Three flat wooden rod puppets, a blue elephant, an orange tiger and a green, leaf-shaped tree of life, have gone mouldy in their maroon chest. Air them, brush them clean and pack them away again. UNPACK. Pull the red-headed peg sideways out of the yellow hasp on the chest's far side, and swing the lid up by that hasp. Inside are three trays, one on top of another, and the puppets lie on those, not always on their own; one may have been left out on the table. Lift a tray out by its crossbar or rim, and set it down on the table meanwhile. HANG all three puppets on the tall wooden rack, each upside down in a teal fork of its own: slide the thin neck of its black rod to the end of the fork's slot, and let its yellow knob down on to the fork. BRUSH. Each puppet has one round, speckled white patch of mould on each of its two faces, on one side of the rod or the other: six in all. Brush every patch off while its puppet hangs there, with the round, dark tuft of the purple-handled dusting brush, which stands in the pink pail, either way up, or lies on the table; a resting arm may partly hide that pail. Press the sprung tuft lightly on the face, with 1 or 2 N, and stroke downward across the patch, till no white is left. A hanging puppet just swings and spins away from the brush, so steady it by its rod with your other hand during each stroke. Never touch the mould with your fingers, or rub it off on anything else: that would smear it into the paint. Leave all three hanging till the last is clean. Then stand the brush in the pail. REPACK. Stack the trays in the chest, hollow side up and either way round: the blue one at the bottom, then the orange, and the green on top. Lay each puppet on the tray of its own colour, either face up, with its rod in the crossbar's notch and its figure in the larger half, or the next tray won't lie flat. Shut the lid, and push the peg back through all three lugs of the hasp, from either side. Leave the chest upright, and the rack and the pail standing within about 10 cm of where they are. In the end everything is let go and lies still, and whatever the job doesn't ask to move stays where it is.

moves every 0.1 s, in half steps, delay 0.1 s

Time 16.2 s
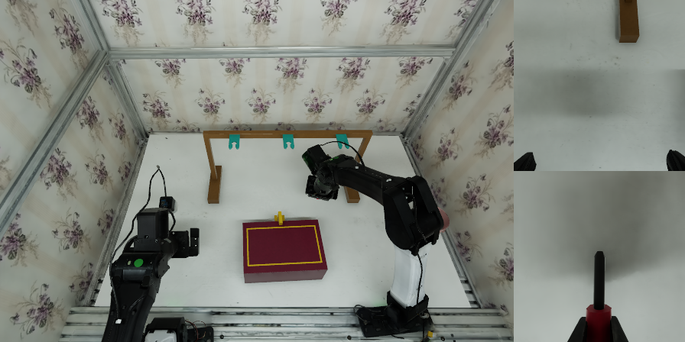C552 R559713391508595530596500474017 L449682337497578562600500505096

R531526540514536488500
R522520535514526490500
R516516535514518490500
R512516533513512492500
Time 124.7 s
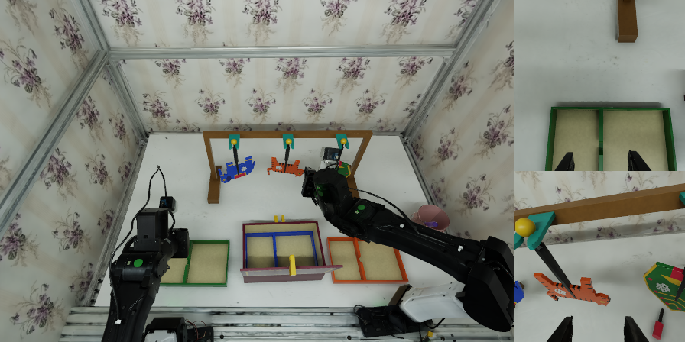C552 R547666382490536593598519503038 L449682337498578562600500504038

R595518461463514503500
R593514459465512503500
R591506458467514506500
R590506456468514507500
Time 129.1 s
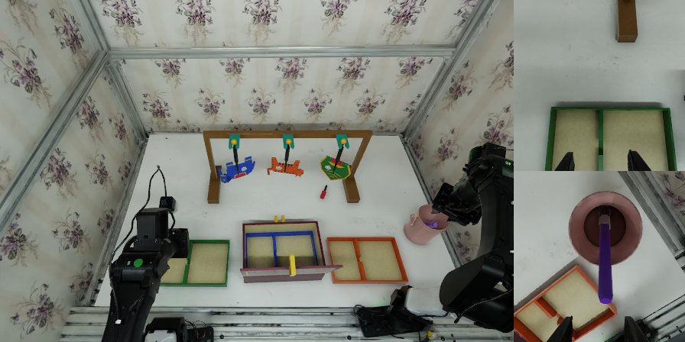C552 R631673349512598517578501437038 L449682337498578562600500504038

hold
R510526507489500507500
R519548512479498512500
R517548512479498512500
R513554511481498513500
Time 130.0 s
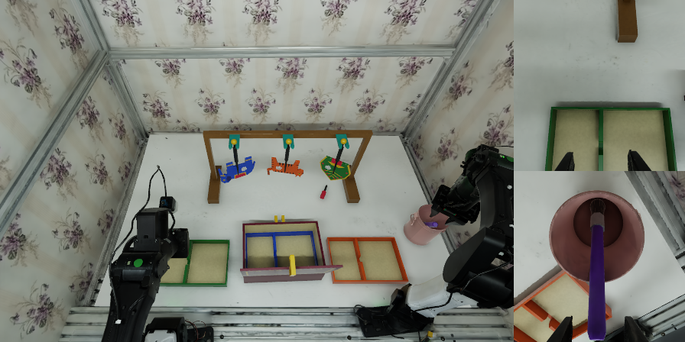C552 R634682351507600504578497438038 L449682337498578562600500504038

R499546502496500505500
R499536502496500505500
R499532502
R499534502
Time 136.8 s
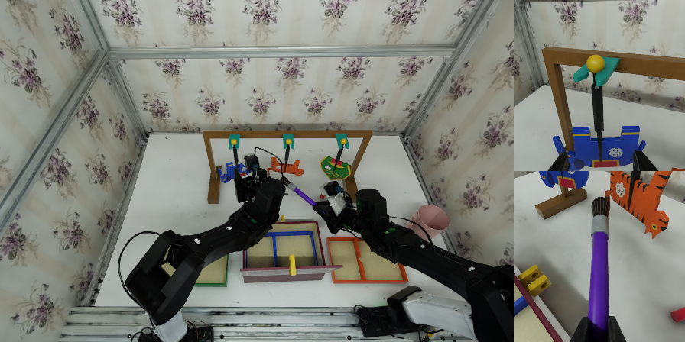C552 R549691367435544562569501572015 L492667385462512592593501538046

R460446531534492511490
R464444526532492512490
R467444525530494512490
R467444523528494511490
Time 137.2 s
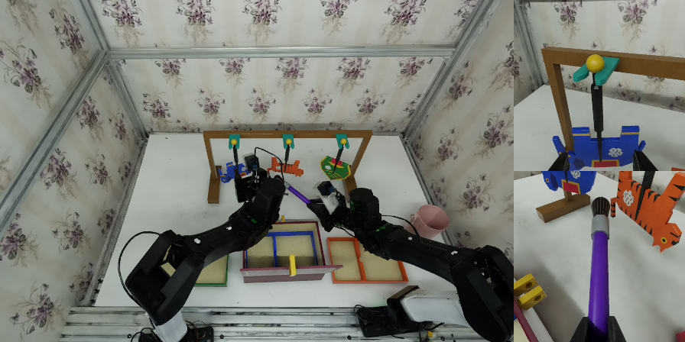C552 R545692370433540562567497574015 L493667385462512592593501538046

R467446523526494511490
R469444526526494511490
R472442522526496511490
R475438519524496512490
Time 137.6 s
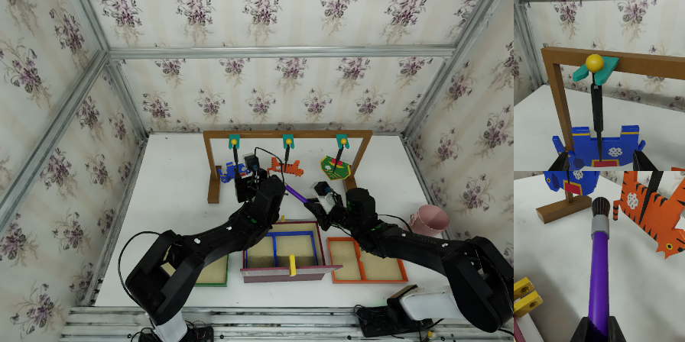C552 R543694372432539562566494575015 L493667385463512592593501538046

R478436516524496512490
R481440515522498511490
R481442515520498511490
R481444513520498511490
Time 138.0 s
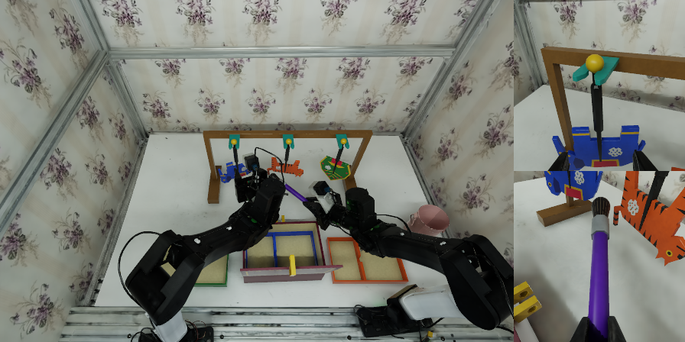C552 R543693372431537562565493576015 L493667385463512592593501538046

R486450512516498509490
R491464510512500508490
R496480505507500504490
R497490501
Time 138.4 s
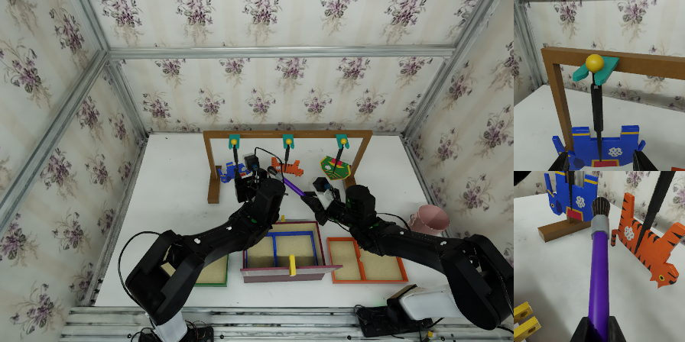C552 R540687374429530564565490576015 L493667385463512592593501538046

hold
hold
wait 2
L491504516489500494500
L483510532476500490500
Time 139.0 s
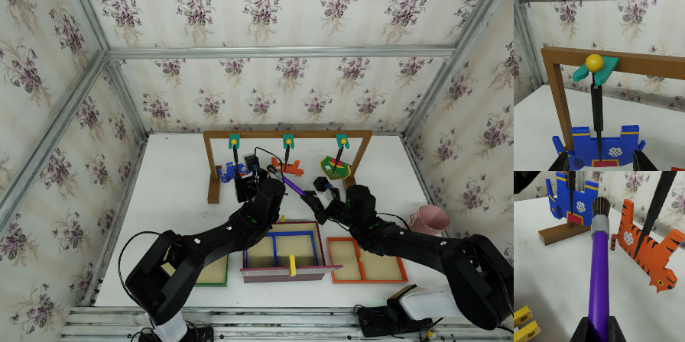C552 R540686374429529564564490576015 L493667386463513592593502537046

L476516547467498485500
L466532552459496485500
L473550531463498492500
L478558522466500495500
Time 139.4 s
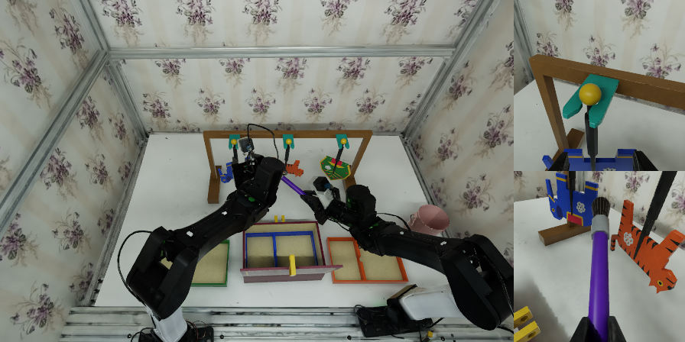C552 R540686374429528564564490576015 L491663394464524590592497538046

L480554517473502498500
L480536523480500498500
L480522523486498498500
L483514520492498498500
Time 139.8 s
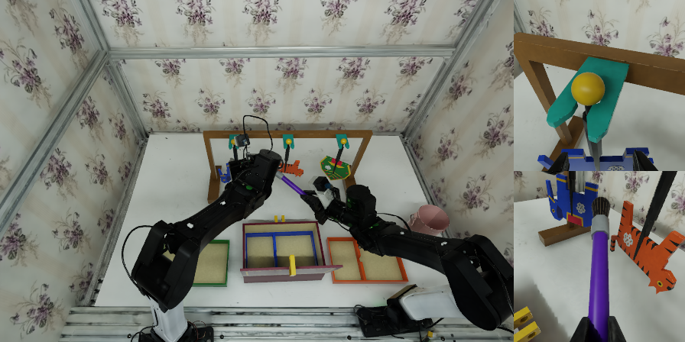C552 R540686374429528564564490576015 L488669397465536586593501538046

L486514518
L484514518
L483510520
L484506522
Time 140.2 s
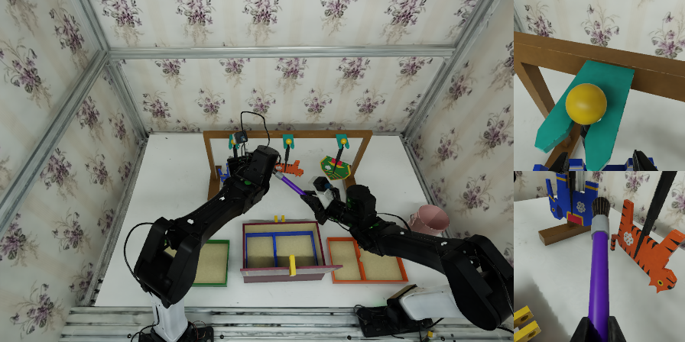C552 R540686374429529564564490576015 L487670400465538585593501537046

L486502517
L488504511
L489504507
L490504505
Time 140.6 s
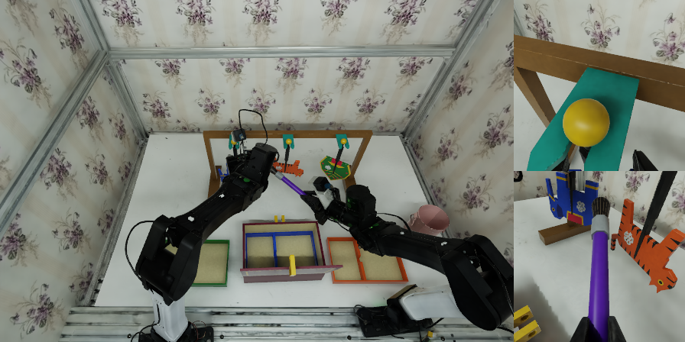C552 R540686374429529564564490576015 L487671401465539585593500538046

L490504505
L490504505
L490504505
L494502504
hold
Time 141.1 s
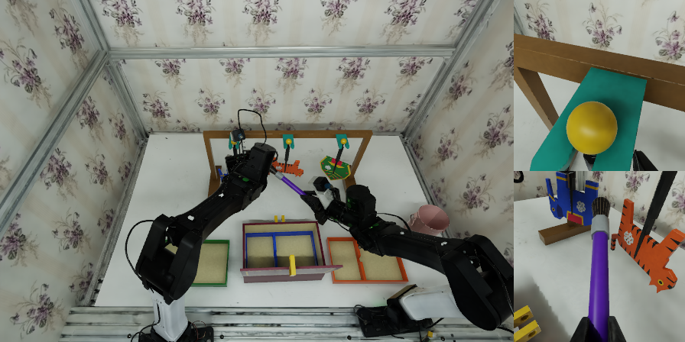C552 R540686374429529564564490576015 L486671402465539585592501538046

hold
hold
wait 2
L500498500500500500460
L500500500500500500460
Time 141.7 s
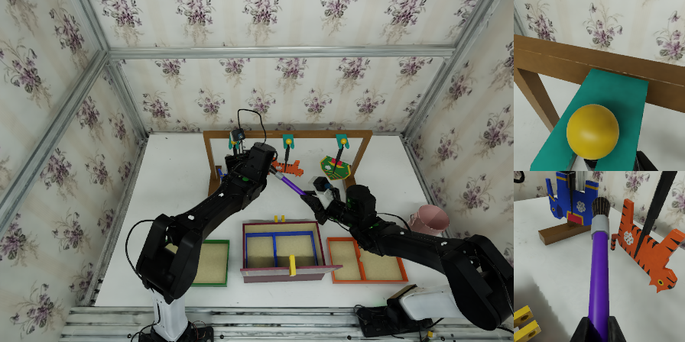C552 R540686374429529564564490576015 L485671402464539585592501538035

L500500500500500500476
L504502499500502500489
L504502499498502499489
L504502499498502499489
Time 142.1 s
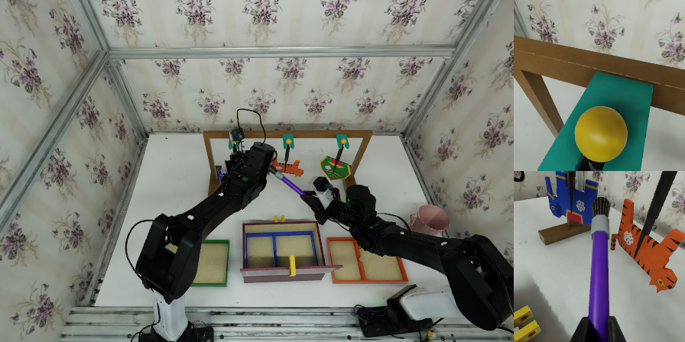C552 R540686374429529564564490576015 L485671402464539585592501539012

L506502500498516499490
L506502500498532499490
L505502497500544500490
L508502496498554499490
L508504496497556501490
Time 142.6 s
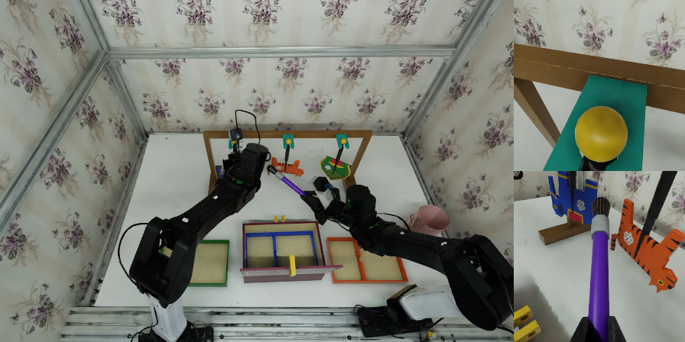C552 R540686374429529564564490576015 L485671403472538588595500531012

L509504497497556501490
L509504497497558501490
L510506495497558501490
L509508492497558501490
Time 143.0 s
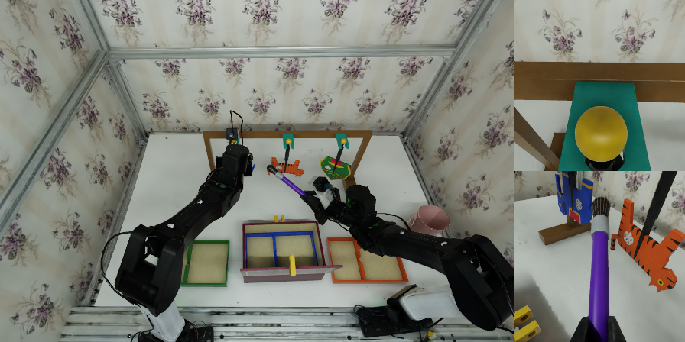C552 R540686374429529564564490576015 L485670403498539592600499503012

L511508491497558501490
L511508491499558502490
L512510489500556500490
L513510487500556500490
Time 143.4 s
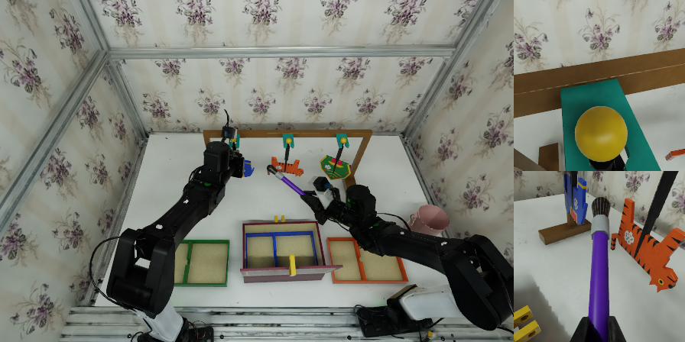C552 R540686374429529564564490576015 L486670403522540589597499476012

L511510485498556499490
L513510487498556499490
L511508491500556500490
L511508491498556499490
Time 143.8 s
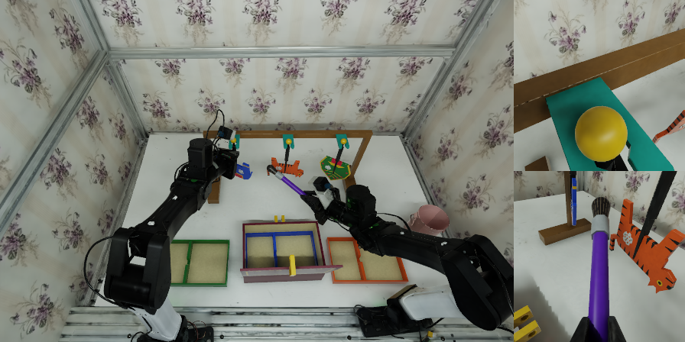C552 R540686374429529564564490576015 L486670403545539580587499451012

L510508489498554499490
L510508489497554501490
L510508489497554501490
L510508489498554499490
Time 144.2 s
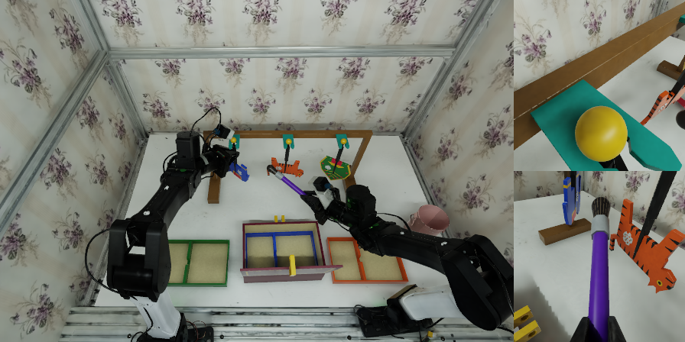C552 R540686374429529564564490576015 L486670402565539565571499430012

L510508489498552499490
L511508487498552499490
L509508486496552501490
L507510483496536501490
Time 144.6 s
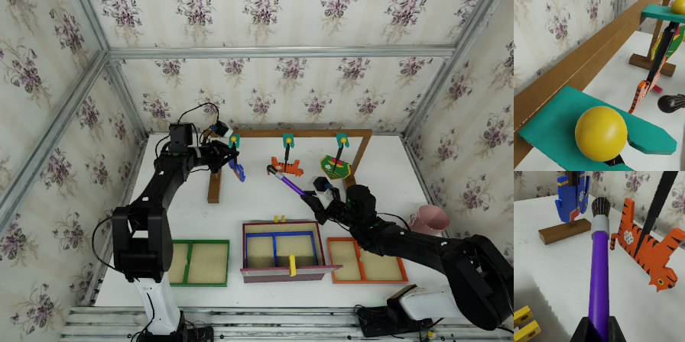C552 R540686374429529564564490576015 L487670403580538546550499413012

L506512481496522501490
L505514478494510500490
L503508490
L502506494
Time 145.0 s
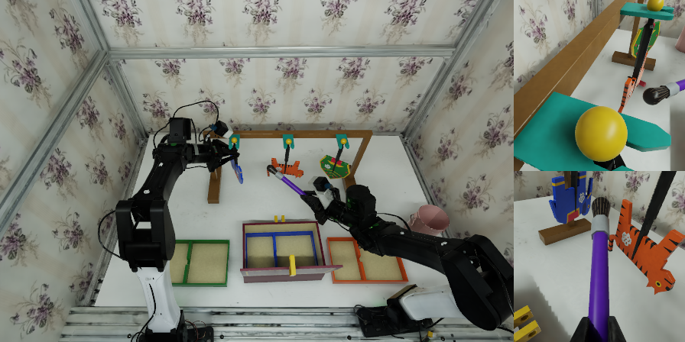C552 R540686374429529564564490576015 L487670402585539536539499408012

L502506492
L502506494
L502506494
L501506496
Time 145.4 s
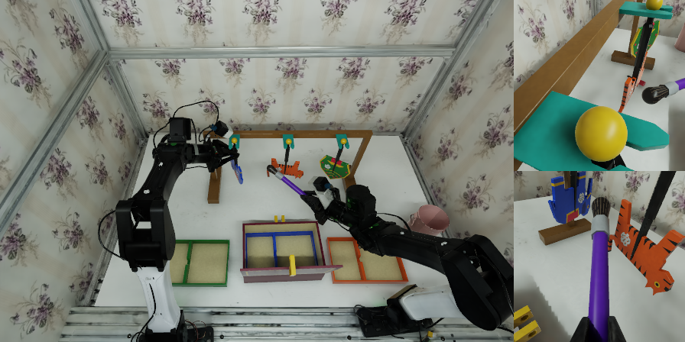C552 R540686374429529564564490576015 L487670401585539536539499408012

L503506497
L503506497
L503506497
L501504498
L501504498
L501504498
L501504498
L501504498
L501504498
L500504500
L500504500
L500504500
L500504500
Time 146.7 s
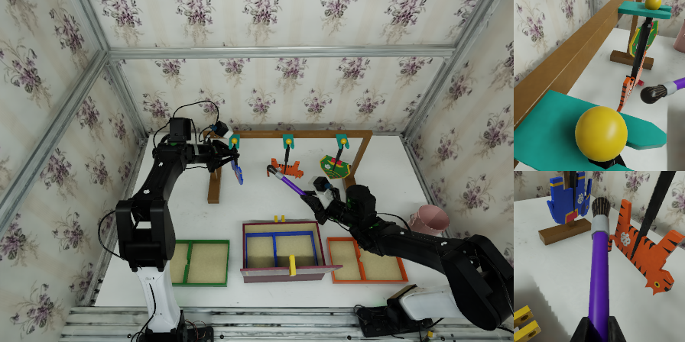C552 R540686374429529564564490576015 L487670401585539535539498408012

L500504500
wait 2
R475506513497496497490
R449510528494492494490
R447514529492492493490
R443528532489492490490
R444538530485492487490
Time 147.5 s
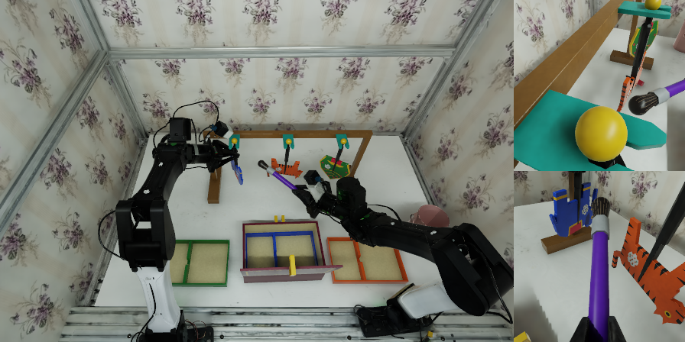C552 R533684378427529562561490578015 L487670401585539535539498408012

R451538528487494487490
R454538525487494487490
R462538521487494487490
R462538521487494487490
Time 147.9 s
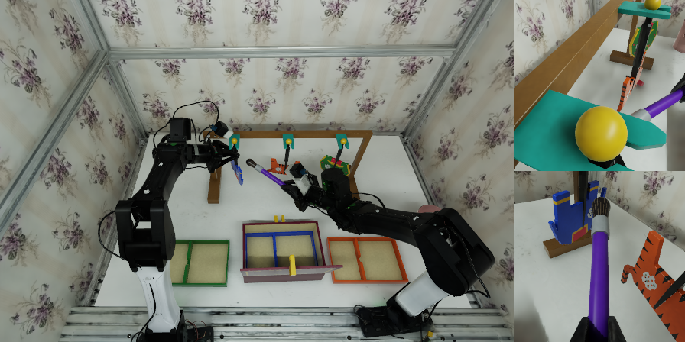C552 R524685383425534557558490581015 L487670401585539535539498408012

R468536515489496488490
R476536509490498491490
R479534508492498491490
R482532509492500493490
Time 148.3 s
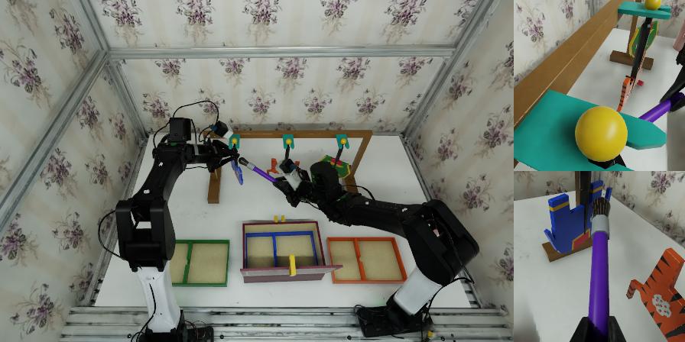C552 R518686386425537555556491582015 L487670401585539535539498408012

R487530506494500494490
R489528507494500494490
R487528506494500494490
R483528507493500496490
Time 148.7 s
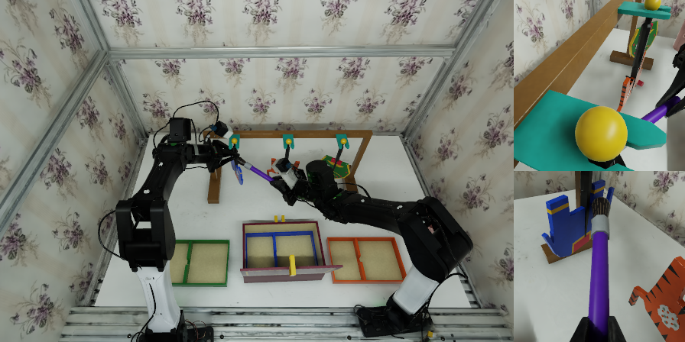C552 R516687388426538555556490582015 L487670401585539535539498408012

R484528503493500496490
R487528500493498496490
R489528496493496496490
R491526495493496496490
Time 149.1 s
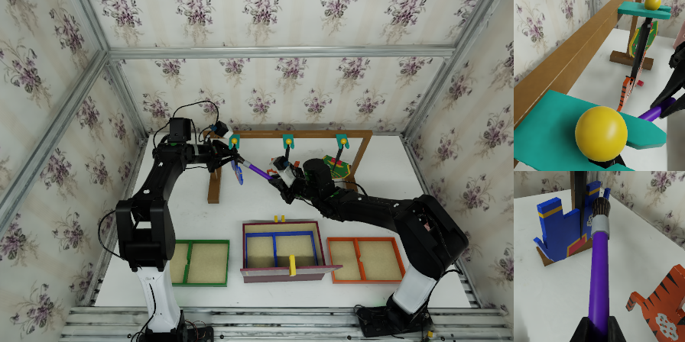C552 R515687389427538556557489581015 L487671401585539535539498408012

R490526493493496496490
R492528493492496498490
R492526493492496498490
R492526491494496498490
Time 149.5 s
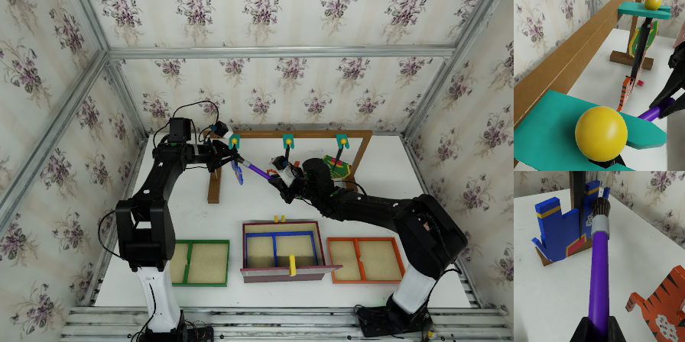C552 R515687390427539556557490581015 L487671401585539535539498408012

R492518491494496498490
R494510492
R494508492
R494506492
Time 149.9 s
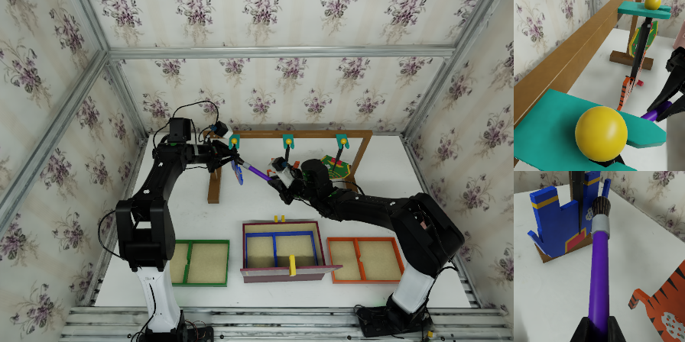C552 R515689390427540556557490581014 L487671401585539535539498408012

R494506492
R496506492
R496506492
R496506492
R496506492
R496504492
R496506492
R496504492
R496504492
R498504493
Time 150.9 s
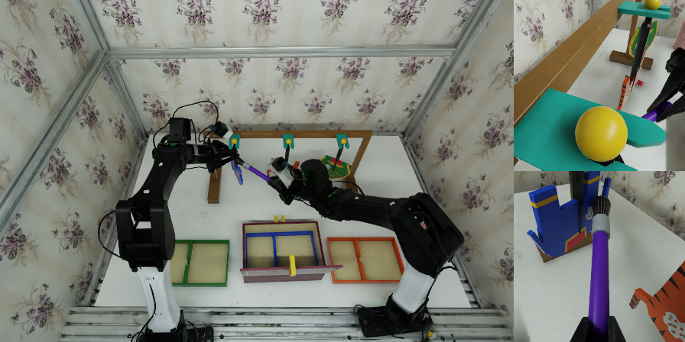C552 R515690389427541556557491581014 L487671401585539535539497408012

R497502495
R497502495
R497500497
L499500504
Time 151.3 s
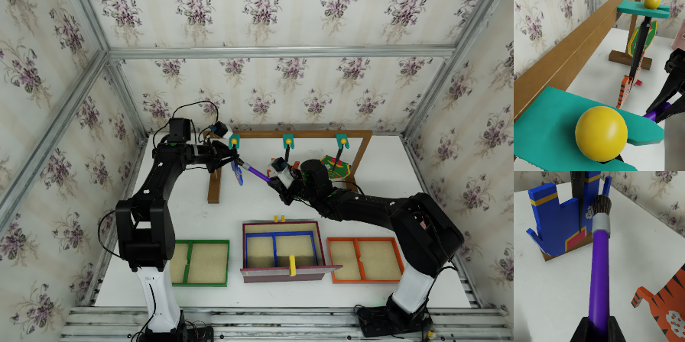C552 R515690389427541555557492582014 L487671400585539534539496408012

L498500506
L498500506
L498498506
L498498506
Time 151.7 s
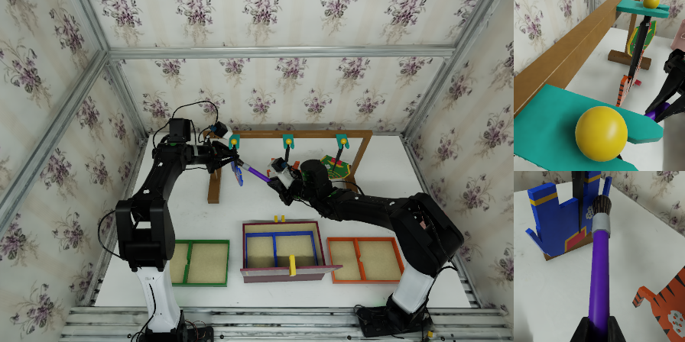C552 R514690389427541554557492582014 L487671400586539534539496408012

L498498506
R499502497 L498498506
R497506497 L498498506
R497510497 L498498506
R495514496 L498498506
R496514494 L498498506
R497512495 L498498506
R500512494 L498498506
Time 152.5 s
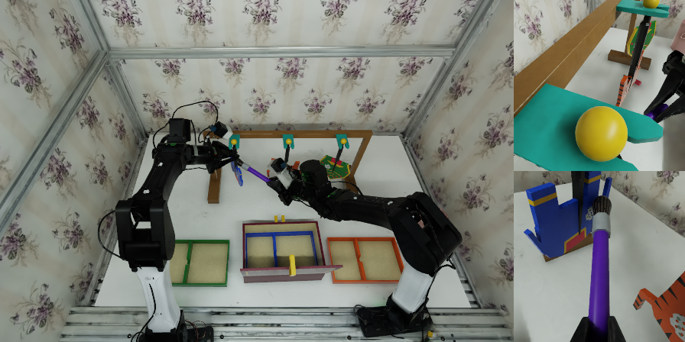C552 R514691389427541555557491582014 L487671400586539534539496408012

R500512494 L498498506
R500512494 L498498506
R500512494 L498498506
R500510494 L498498506
R500510494 L498498506
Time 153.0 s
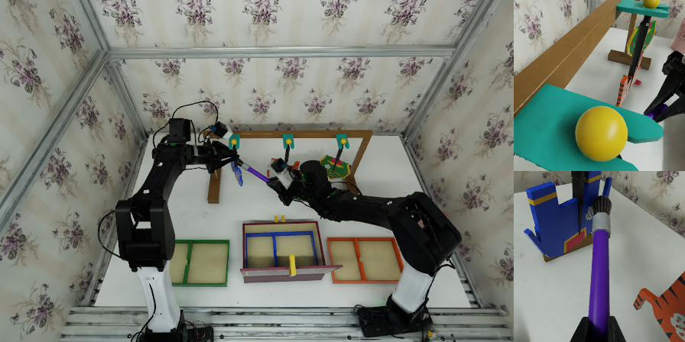C552 R514691389427540555557491582014 L487671400586539534539496408012

R500510494 L498498506
R500510494 L498498506
R501516492 L498498506
R503522490497500495490 L498498506
R503530490497500495490 L498498506
